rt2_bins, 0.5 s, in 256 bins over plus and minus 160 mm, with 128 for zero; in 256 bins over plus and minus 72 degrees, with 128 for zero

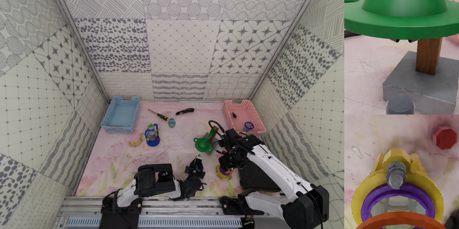R 163 -239 127, -1 -1 -100, 30 -95 1, 66. L 215 -93 90, 94 -34 -8, -34 -94 0, 22. Camera -112 59 886, 63 0 -77, 1 -100 1

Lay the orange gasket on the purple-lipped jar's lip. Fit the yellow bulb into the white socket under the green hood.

0 129 129 114 128 126 124 92 151 118 121 129 128 128 210
